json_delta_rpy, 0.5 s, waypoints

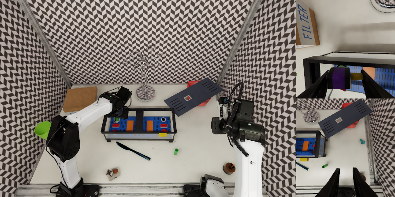R 236 -343 269, 58 0 -81, 0 -100 0, 31. L 385 141 121, 36 15 -92, 0 -99 -16, 66. Camera -119 -37 889, 63 0 -78, 0 -100 -1

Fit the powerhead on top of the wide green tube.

{"right": {"position": {"x": -0.2, "y": -0.1, "z": 0.0}, "rotation": {"roll": 0.2, "pitch": 0.2, "yaw": 0.0}, "grip": 0.33}, "left": {"position": {"x": 2.5, "y": 3.4, "z": -4.0}, "rotation": {"roll": -8.8, "pitch": 5.0, "yaw": -0.7}, "grip": 0.61}}
